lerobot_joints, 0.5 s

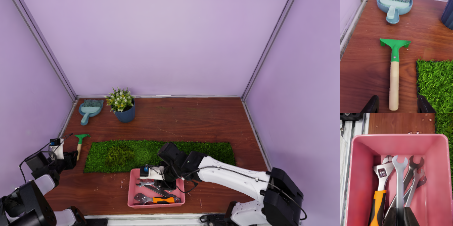R joints 55 79 52 -33 -20 -30, 142 0 123, -2 56 -83, 100 2 -1, 8. L joints 36 76 21 15 31 16, 304 419 78, 84 -3 -54, 3 -99 10, 46. Camera -108 -41 859, 64 -3 -76, -3 -100 1
{"right_j1.pos": 54.6, "right_j2.pos": 79.4, "right_j3.pos": 52.5, "right_j4.pos": -33.4, "right_j5.pos": -20.2, "right_j6.pos": -30.0, "right_grip.pos": 9, "left_j1.pos": 35.9, "left_j2.pos": 75.8, "left_j3.pos": 21.4, "left_j4.pos": 14.7, "left_j5.pos": 30.7, "left_j6.pos": 16.2, "left_grip.pos": 50}

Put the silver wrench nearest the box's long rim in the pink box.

{"right_j1.pos": 56.6, "right_j2.pos": 87.3, "right_j3.pos": 47.8, "right_j4.pos": -25.9, "right_j5.pos": -15.2, "right_j6.pos": -28.9, "right_grip.pos": 0, "left_j1.pos": 35.9, "left_j2.pos": 75.8, "left_j3.pos": 21.4, "left_j4.pos": 14.7, "left_j5.pos": 30.7, "left_j6.pos": 16.2, "left_grip.pos": 50}
